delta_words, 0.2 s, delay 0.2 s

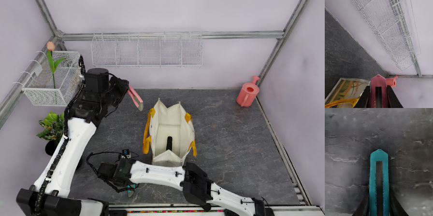R -147 851 287, -5 94 34, 98 -2 18, 28. L -149 495 524, 26 41 87, 52 -82 23, 24. Camera 866, 0 77 63, 100 0 0

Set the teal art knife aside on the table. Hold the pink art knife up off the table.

R right 1 down 2 near 1 tipaway 0 open 22 L right 0 tipaway 0 close 24
